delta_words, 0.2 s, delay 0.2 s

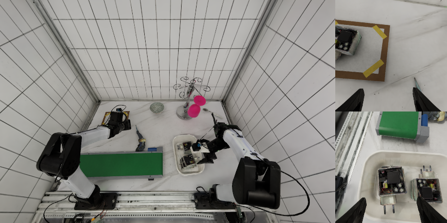R 160 674 251, -64 76 -12, -18 1 98, 78. L -311 728 498, -5 73 68, 99 -4 12, 67. Camera 800, 0 76 65, 100 0 0

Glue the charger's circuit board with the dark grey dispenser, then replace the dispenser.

R open 1 L right 50 up 22 near 33 tipnear 8 ccw 13 tipright 2 close 7
